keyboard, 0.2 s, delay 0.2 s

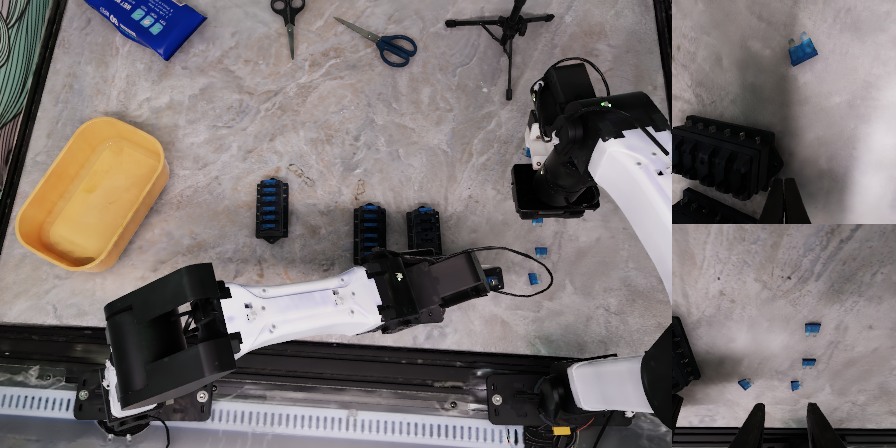R 263 737 257, 4 100 -2, 100 -4 1, 28. L 111 816 176, 28 90 34, 13 32 -94, 0. Camera 845, -3 95 31, 100 3 0

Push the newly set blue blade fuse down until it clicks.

R> x1
